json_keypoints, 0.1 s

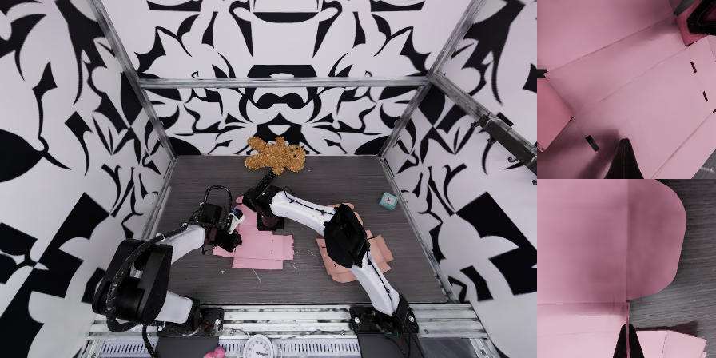R 313 43 31, 11 -10 -99, -7 -99 9, 1. L 257 173 21, 16 -53 -83, -53 -76 38, 0. Camera -48 65 802, 62 -1 -78, -1 -100 0
{"right": {"points": [299.5, 54.7, 149.8, 313.5, 52.9, 30.1, 312.1, 32.2, 32.1]}, "left": {"points": [237.2, 236.1, 121.2, 251.6, 165.1, 25.1, 262.1, 180.3, 17.5]}}

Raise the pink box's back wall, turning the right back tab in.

{"right": {"points": [299.5, 54.6, 149.8, 313.4, 52.4, 30.2, 312.0, 32.2, 32.1]}, "left": {"points": [264.4, 223.8, 149.8, 280.7, 152.5, 54.2, 291.5, 167.6, 46.9]}}
